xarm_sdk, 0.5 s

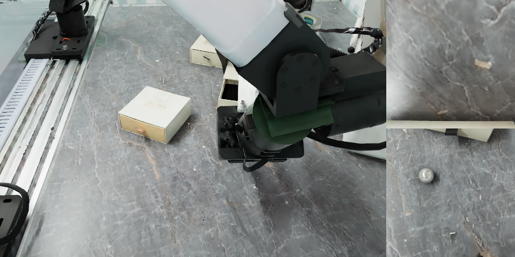R 344 -148 50, 1 64 -77, 100 -2 0, 25. L 389 100 23, -2 1 -100, 96 -28 -2, 79. Camera 247 -517 388, 4 77 -64, 100 -6 -1
right.set_servo_cartesian([343.9, -147.9, 50.0, -179.7, -40.1, 88.4])
right.set_gripper_position(233)
left.set_servo_cartesian([388.5, 99.8, 22.7, -178.8, -0.1, 73.7])
left.set_gripper_position(728)

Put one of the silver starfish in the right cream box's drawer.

right.set_servo_cartesian([345.6, -131.0, 24.6, -178.8, -39.5, 87.0])
right.set_gripper_position(241)
left.set_servo_cartesian([388.8, 99.6, 22.8, -178.9, -0.1, 73.7])
left.set_gripper_position(710)
